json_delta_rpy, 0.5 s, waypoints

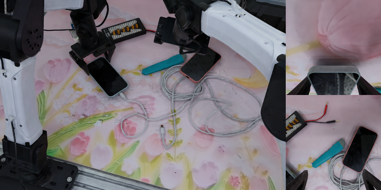R 411 31 137, 47 12 -88, 3 -99 -12, 87. L 351 270 30, -11 -13 -99, 80 -60 -1, 73. Camera -126 -15 720, 50 15 -85, 26 -96 -1

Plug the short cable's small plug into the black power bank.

{"right": {"position": {"x": 5.6, "y": -58.6, "z": -44.0}, "rotation": {"roll": -6.9, "pitch": 10.4, "yaw": -21.5}}, "left": {"position": {"x": 0.0, "y": 0.0, "z": 2.0}, "rotation": {"roll": 0.0, "pitch": 0.0, "yaw": 0.2}, "grip": 0.36}}
